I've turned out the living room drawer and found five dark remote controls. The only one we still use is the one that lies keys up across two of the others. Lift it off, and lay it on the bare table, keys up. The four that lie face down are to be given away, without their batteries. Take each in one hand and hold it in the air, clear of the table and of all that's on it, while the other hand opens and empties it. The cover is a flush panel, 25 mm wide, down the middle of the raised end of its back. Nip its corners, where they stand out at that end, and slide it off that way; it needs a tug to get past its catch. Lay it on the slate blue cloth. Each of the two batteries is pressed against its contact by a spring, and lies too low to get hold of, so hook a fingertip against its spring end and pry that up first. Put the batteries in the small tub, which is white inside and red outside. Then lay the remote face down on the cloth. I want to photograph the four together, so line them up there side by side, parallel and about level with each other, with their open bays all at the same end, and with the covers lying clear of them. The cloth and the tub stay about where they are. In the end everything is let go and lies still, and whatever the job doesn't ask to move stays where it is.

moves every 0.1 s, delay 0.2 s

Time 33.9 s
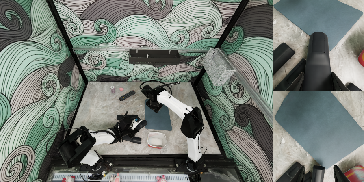C550 R538693363515597519576500435050 L505717340557568546563500422044

R497509489500503497500 L517454513513489483490
R497507492501502498500 L515454516513491483490
R496506493 L514454518512493483490
R497507493 L516455516512496483490
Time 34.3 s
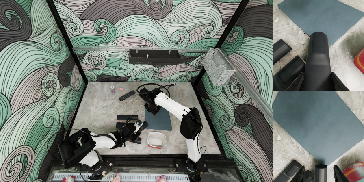C550 R535695360517597517575499434050 L506717338553566553569503428044

R496506493 L517456515511497484490
R496506494 L517456514511498484490
R497506494 L516460513510498485490
R499504496 L515468510508499488490
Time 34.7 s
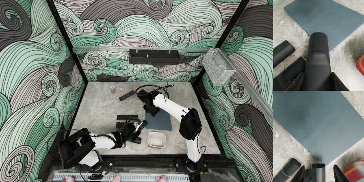C550 R534697358517597517575498434050 L506714339554562557571502430044

R501503497 L512478507506500492490
R502502499 L509485505504500495490
R502502499 L506489505503500496490
R502501499 L504493503
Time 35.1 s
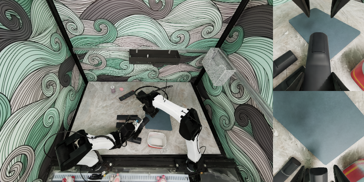C550 R533698357517597517575499434050 L509708341558554561572500431044

R502501499 L502497501
R502501499
hold
hold
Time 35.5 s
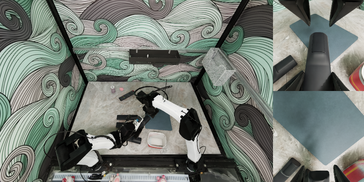C550 R533698357518597518575498434050 L510706342560551562572500431044

R500498500
R500498500
R500498500
R500497500
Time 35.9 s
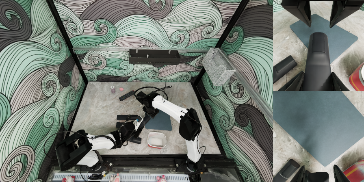C550 R533699357519596518575498433050 L510706342560551562572500431044

R500497500
R500498500
R500498500
R497500499501500500482
R495503498501500500482
R493505496500500500490
R492506495
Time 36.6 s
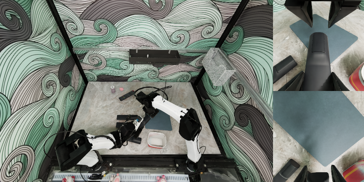C550 R533699356519596518575498434033 L510706342560551562572500431044

R494507496
R494508495
R494509495
R494510493
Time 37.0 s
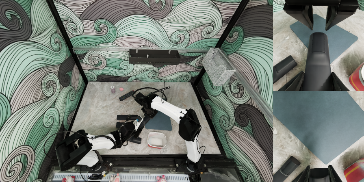C550 R531699355518596519575499434033 L510706342560551562572500431044

R496509495
R498508497
R500507500
R500506500
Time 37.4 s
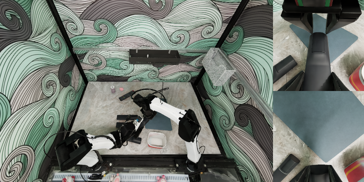C550 R529700353518596519575499434033 L510706341559552562572500431044

R500506500
R500506500
R500506500
R500506500
R500506500
R500505500
R500504500
R501502499
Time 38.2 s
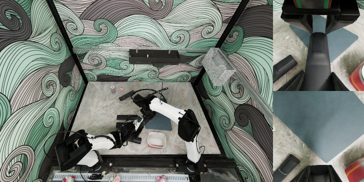C550 R529701353519596519575498434033 L510707341559552561572500431044

L501498501
L501498501
L501498501
R501500499500500500495 L501498501
R501500499500500500495 L501498501
R501500499500500500492 L501498501
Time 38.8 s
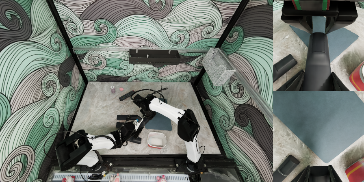C550 R529701353519596519575498434031 L510707341559553561572500431044

R500499499500500500492 L501497502
R500499499500500501492 L501497502
R499499499499500501492 L501497502
R499499499499500501495 L501497502
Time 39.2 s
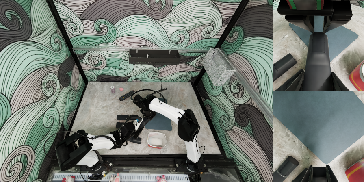C550 R529702353520596519574498433023 L510707341559553561572500430044

R499498499499500501495 L501496502
R499498499499500501506 L501496502
R499498498 L501496502
R499498498 L501496502
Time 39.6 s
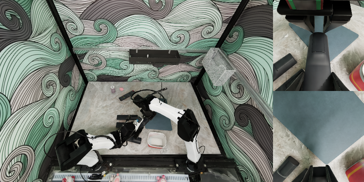C550 R529702353520596519574498433023 L510707341559553561572500430044

R499498499 L502496501
R499498499 L502496501
R499498499 L502496501
R498499498 L501497502
R499499499 L501497501
L501498501
L501498501
L500498501
L500498501
L500498501
L500498501
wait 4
R502497502
R505494505
R508491508
R509490510
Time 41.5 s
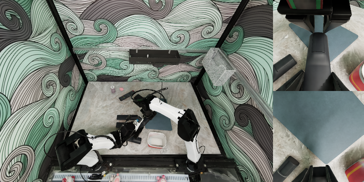C550 R530701354520596519574498433023 L510707341560552561572500430044

R511489513
R514488515 L499502499
R515488516503499498500 L498504498
R516490516504499497500 L497506498498501503490
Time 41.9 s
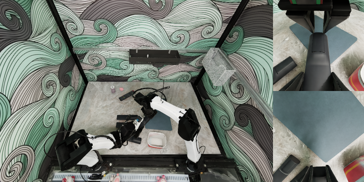C550 R530699355517597515575498433023 L511705342560550562572499431044

R517490517505500496500 L497508497497501503490
R519489519505500496500 L497508496497501503490
R519489519506500495500 L497508496497501503490
R518491518506500495500 L496510495497501503490
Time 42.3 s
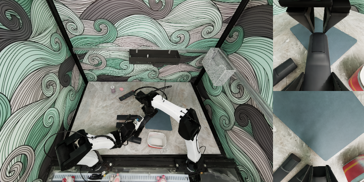C550 R531698355515598514575498434023 L512704342561549563572499431044

R518492518507501495500 L496511495497501504490
R518492518507501495500 L496511495497501504490
R518492518507501494500 L496510495497501503490
R518492518507501494500 L496510495497501503490
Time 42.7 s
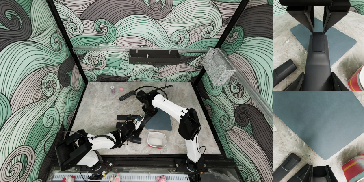C550 R531697355514598513575498434023 L512704343561549563572499431044

R517492517507501494500 L496510496497501503490
R510493512506500496500 L497509497498500503490
R499495503504498498500 L499504499
R494496499503498500500
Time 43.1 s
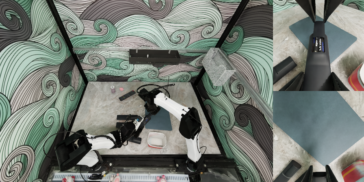C550 R537696360519597516573497432023 L511706341560552561572500430044

R493497498
R494498498
R496500500
R498501501
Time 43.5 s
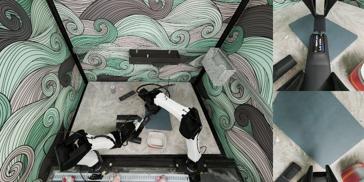C550 R536695360519596518575498434023 L510706341559553561572500430044

R498502501
R499502500
R499502500
R499502499
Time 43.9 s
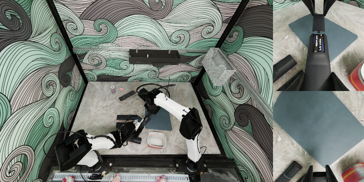C550 R536695360519596519575499434023 L510706341559553561572500430044

R500502499
R500502499
R500502499
R500502499
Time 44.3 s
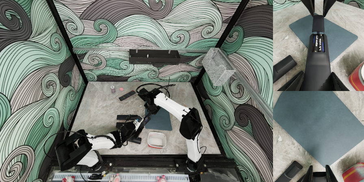C550 R536695360519596519575499434023 L511706342559552561572500430044

R500502499
R506502505
R511502510
R513502513
R515502515
R517505521499494499500
R517508527500489499500
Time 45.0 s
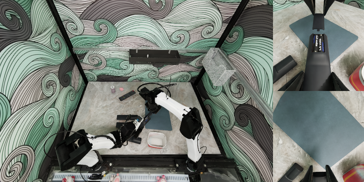C550 R539695363519596519574499432023 L511706342559552561572500431044

R520512535500484499500
R521516540500481498500
R520519537499480497500
R519523537499479497500
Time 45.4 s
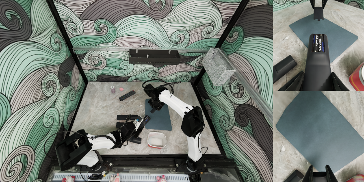C550 R546695372516596523579501439023 L511706342559552561572500431044

R517524539499478498500
R516523538499478498500
R518523540499478498500
R517522542500477499500
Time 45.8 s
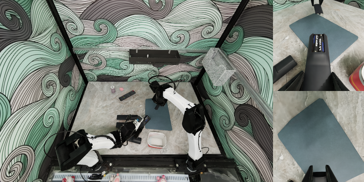C550 R554699382515596525588499453023 L511706342559552561572500431044

R514518542501478500500
R515517544502478500500
R515516545502478500500
R515517542502478500500
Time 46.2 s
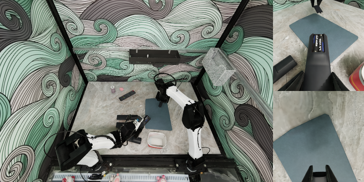C550 R561704393511596527595498469023 L511706342559552561572500431044

R516520541502478500500
R515521538502479500500
R512520536502480501500
R508518530502483501500
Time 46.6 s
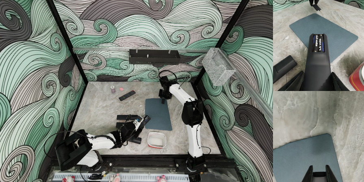C550 R568708405507595529599498486023 L511706342559552561572500431044

R503519522501487501500
R500520515501490501500
R498521512501492501500
R499521511502494501500
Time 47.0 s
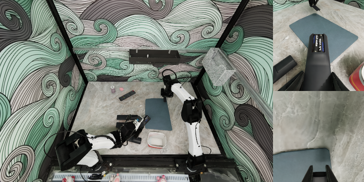C550 R571711411503595530600498498023 L511706342559552561572500431044

R501523509501495501500
R502525507500496501500
R503524507500497501500
R502524508500497501500
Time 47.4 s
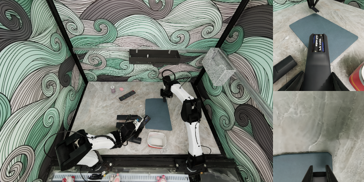C550 R571714412501595532600498502023 L511706342559552561572500431044

R502523507499497501500
R502521506499497501500
R502517505
R502514505
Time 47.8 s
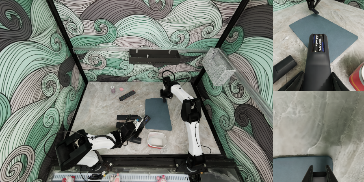C550 R571717413501595532600498503023 L511706342559552561572500431044

R501513505
R501513504
R501513503
R501509502
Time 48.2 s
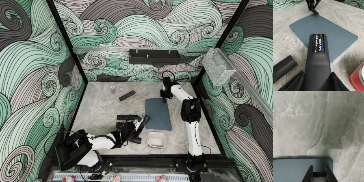C550 R571718414500595532600499504023 L511706342559552561572500431044

R500504501
R500501500
hold
hold
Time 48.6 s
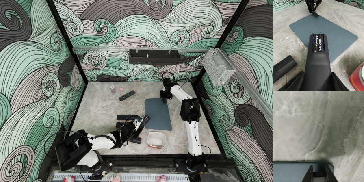C550 R572720414499595532600499505023 L511706342559552561572500431044

hold
hold
R500499499500500500514
R500499499500500500506
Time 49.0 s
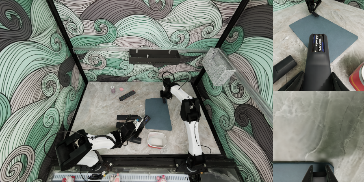C550 R572720414499595532600499505023 L511706342559552561572500431044

hold
R500497501501500500495
R500497501
R500497501
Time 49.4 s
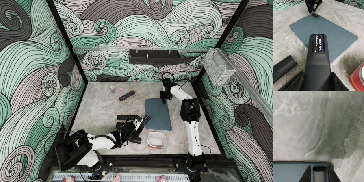C550 R572721414499595531600499505029 L511706342559552561572500431044

R500496501
R500492501
R499489502
R500482502
R500475502
R499467502
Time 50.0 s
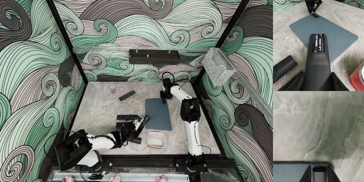C550 R572721414499595531600499505029 L511706342559552561572500431044

R500463500
R496463492500498500500
R492465483499495501500
R484469470498491502500
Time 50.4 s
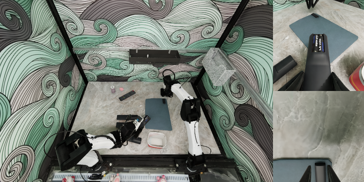C550 R571713416499594533600499505029 L511706342559552561572500431044

R478469463500487504500
R472471462501485505500
R467472466503484506500
R465474470504484506500
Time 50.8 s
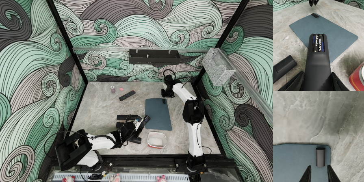C550 R569708405496596528599501513029 L511706342559552561572500431044

R467478469503484506500
R467478467502484506500
R468477466502483506500
R468477466502484506500
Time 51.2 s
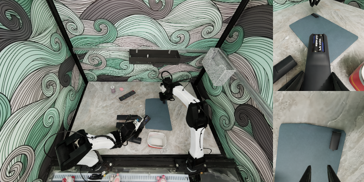C550 R561704395487595527596505528029 L511706342559552561572500431044

R468478465502483506500
R468479464502483507500
R469480464501484506500
R469480463500484506500
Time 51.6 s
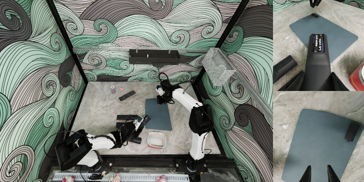C550 R553700384479595524590510542029 L511706342559552561572500431044

R468480462500483506500
R470482459498484506500
R471483457497484505500
R472483456497484505500
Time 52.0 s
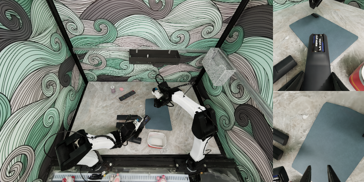C550 R544696375471593521582513555029 L511706342559552561572500431044

R473484455496484505500
R474485455496484505500
R476486458496485504500
R479488462496486504500
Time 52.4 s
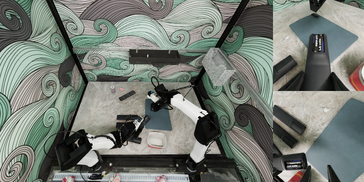C550 R536692365464592514572518567029 L511706342559552561572500431044

R482490466496488503500
R488492474496492502500
R491498478497494502500
R493502481497495502500
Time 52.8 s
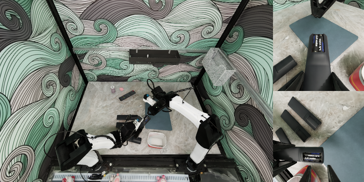C550 R530690357461592508564521574029 L511706342559552561572500431044

R493503483498495502500
R491501486499495503500
R491499489500495503500
R491499489500495503500
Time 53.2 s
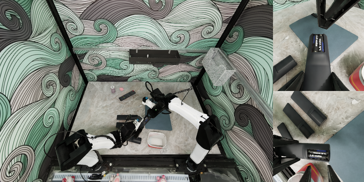C550 R530693353462592504562522575029 L511706342559552561572500431044

R491499489500495503500
R491498489500496503500
R492496491500496503500
R493494493500497503500
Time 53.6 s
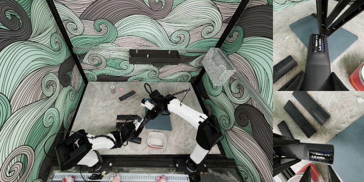C550 R528695352461592503560523577029 L511706342559552561572500431044

R494493494500498503500
R495493494500498503500
R495493494500498503500
R496493494500498503500
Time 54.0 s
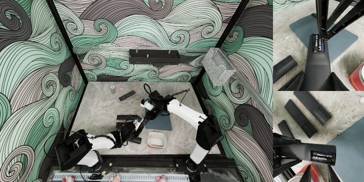C550 R528695352461592503559523577029 L511706342559552561572500431044

R496494494500498502500
R497497496
R499499498
R500501499
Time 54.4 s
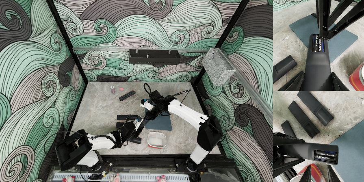C550 R527693350459591503558524578029 L511706342559552561572500431044

hold
hold
R501508502500500500519
R500513503500500500519
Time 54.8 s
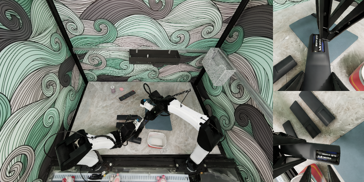C550 R526693350458591502557524578029 L511706342559552561572500431044

R500516504500500500511
R499512506
R499511506
R499513506
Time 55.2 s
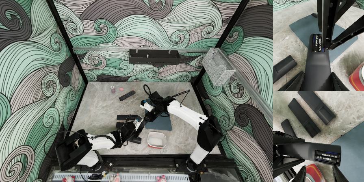C550 R527696350458591502557524579047 L511706342559552561572500431044

R500515504
R500514505
R501514505
R501514506
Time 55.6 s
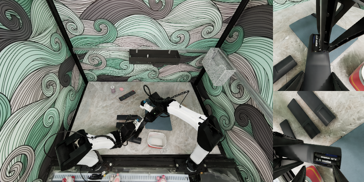C550 R526697350458591502556524579047 L511706342559552561572500431044

R501516505
R501515505
R501513505
R502511505
